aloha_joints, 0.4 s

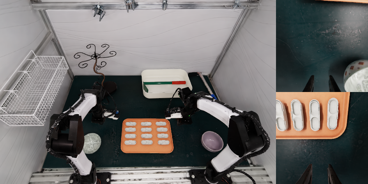R joints 18 94 66 -57 -10 -69, 278 -186 86, 2 19 -98, 100 -5 1, 27. L joints -6 96 70 -64 0 84, 292 275 92, 0 0 -100, -100 0 0, 26. Camera -142 77 865, 65 -3 -76, -3 -100 1
[-0.110, 1.680, 1.222, -1.122, -0.002, 1.465, 0.28, 0.314, 1.637, 1.146, -1.001, -0.181, -1.207, 0.29]

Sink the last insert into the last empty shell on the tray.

[-0.110, 1.680, 1.222, -1.122, -0.002, 1.465, 0.29, 0.230, 1.658, 1.189, -1.055, -0.202, -1.317, 0.28]
